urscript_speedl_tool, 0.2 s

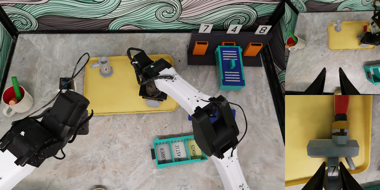R 48 867 407, 4 99 15, 98 -1 -18, 35. L -190 662 255, -2 80 60, 100 1 2, 35. Camera 901, 0 90 43, 100 0 0

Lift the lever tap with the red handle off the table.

speedl(in_tool([-0.005, -0.004, -0.001, 0.00, 0.00, 0.00]), a=5) # right
rq_move(159) # right
speedl(in_tool([0.000, 0.000, 0.000, 0.00, 0.00, 0.00]), a=5) # left
rq_move(158) # left
